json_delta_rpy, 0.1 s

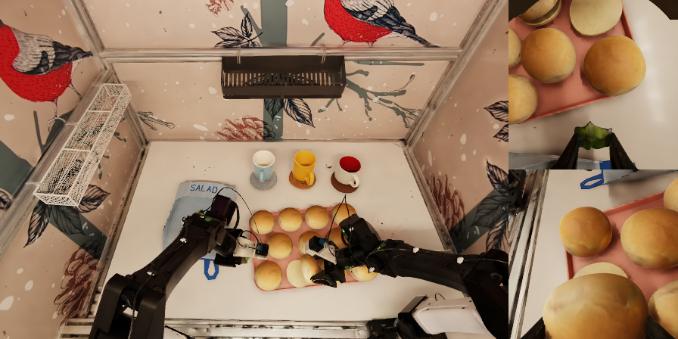R 183 -78 62, 4 78 -63, 95 -22 -20, 70. L 231 122 93, 0 -41 -91, -94 31 -13, 29. Camera -74 108 897, 61 -5 -79, -10 -99 -1

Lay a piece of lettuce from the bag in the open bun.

{"right": {"grip": 0.73}, "left": {"position": {"x": -8.6, "y": -11.4, "z": -0.3}, "rotation": {"roll": -1.4, "pitch": -0.2, "yaw": 0.2}, "grip": 0.30}}
